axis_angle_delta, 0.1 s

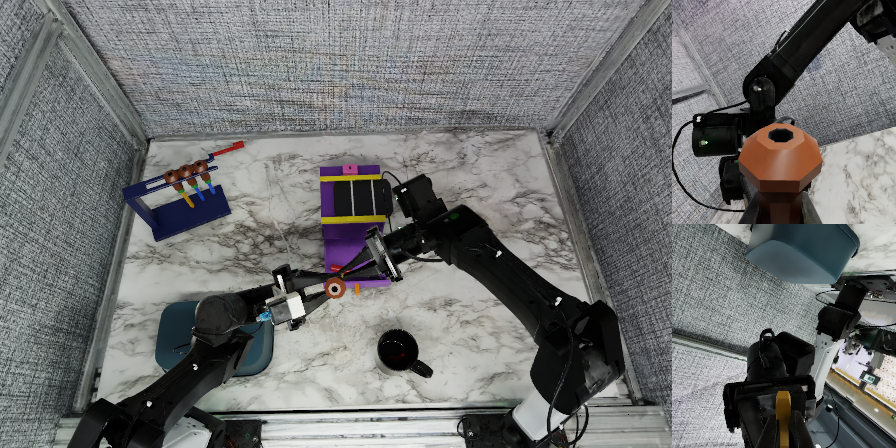R 273 27 220, -33 89 -31, -81 -43 -40, 7. L 234 49 278, 18 -96 21, -86 -26 -45, 20. Camera 32 49 914, 44 -1 -90, -2 -100 0

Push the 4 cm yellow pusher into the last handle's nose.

right position: -0.2 -0.1 0.4; rotation: 0.32 -0.94 -0.08 0.1; gripper: 0.0
left position: 0.0 0.0 0.0; gripper: 0.0
